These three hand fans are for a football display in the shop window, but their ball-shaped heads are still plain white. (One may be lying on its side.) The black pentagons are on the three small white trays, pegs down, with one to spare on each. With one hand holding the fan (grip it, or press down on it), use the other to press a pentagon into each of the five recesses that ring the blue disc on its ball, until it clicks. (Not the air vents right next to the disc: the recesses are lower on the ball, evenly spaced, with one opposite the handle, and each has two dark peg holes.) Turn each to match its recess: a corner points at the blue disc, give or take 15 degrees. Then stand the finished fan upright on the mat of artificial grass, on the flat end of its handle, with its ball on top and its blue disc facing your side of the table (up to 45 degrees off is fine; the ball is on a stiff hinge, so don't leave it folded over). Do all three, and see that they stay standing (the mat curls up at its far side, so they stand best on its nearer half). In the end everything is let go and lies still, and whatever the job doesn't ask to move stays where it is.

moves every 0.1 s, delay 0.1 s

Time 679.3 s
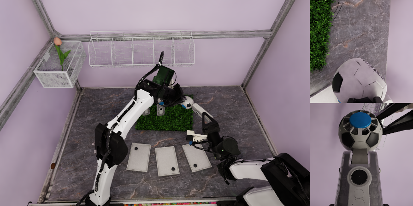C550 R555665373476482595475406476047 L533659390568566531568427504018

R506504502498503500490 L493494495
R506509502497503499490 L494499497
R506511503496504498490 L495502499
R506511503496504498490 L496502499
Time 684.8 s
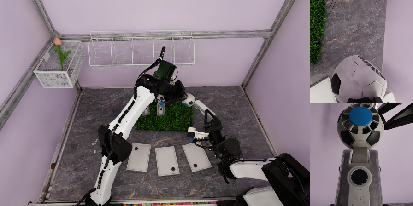C550 R557661373480476595479406472046 L534654389569567528569428504018

R496516499495499496490 L511507515503497499500
R496514499495499496490 L511505514503498499500
R495512499496498497490 L510502514504498498500
R495509500497498497490 L509499513504498497500
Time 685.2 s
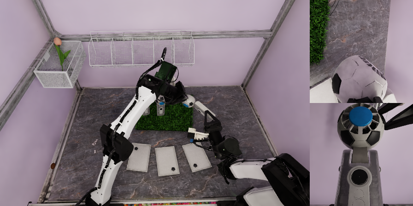C550 R557663373480479596478406475046 L535656389568569527570429506018

R495507499498498497490 L509497513505498497500
R495506499498498498490 L509497513505498497500
R495506499498498498490 L509497513505498497500
R495505499499498498490 L508495512505498496500
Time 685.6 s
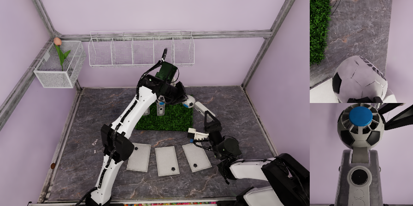C550 R557664373481480596477406476046 L535658389567569527570429507018

R494502499500497499490 L507491511505499496500
R494500498501496499490 L506489510506499496500
R493500498500496499490 L505490509506500497500
R490491498503494501490 L504497500
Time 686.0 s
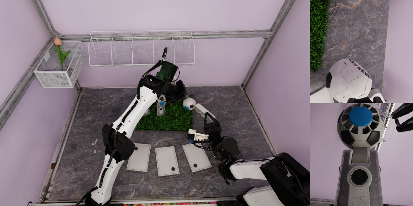C550 R560672374485490598470406486046 L535655394568566534568427505018

R482460497514490508490 L507510487495504501500
R481448497518489511490 L507513483493505502500
R484449497518490511490 L507514483493505502500
R486453496517491511490 L505513485494504502500
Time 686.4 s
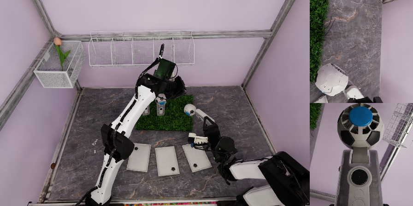C550 R560676375486497599465407493046 L535653397568563537567426503018

R490461495514493509490 L503512490495503502500
R493472495511495507490 L499508494496501502500
R497480496508497505490 L498501498
R499487498506499503490
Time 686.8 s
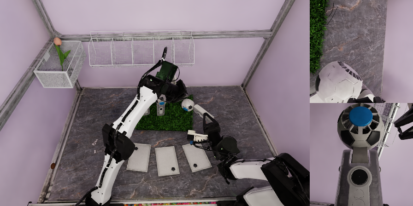C550 R557668374480486597473406481046 L536657393568567531569428506018

R501492499503500502490 L500497502
R501497500 L500496502
L500497503
L500502502
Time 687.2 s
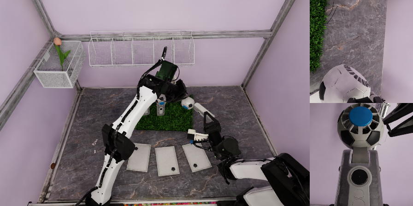C550 R557665374480482596475406477046 L536655393568566532568427505018

L500504502
L500505502
L500505502
L501505502
L501505502
L501505502
L500505502
L501505502
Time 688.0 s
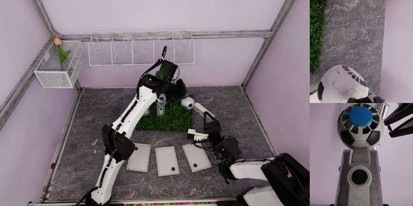C550 R557665374480482596475406477046 L536655393568566532568427505018

L500503502
L500503501
hold
L500498500
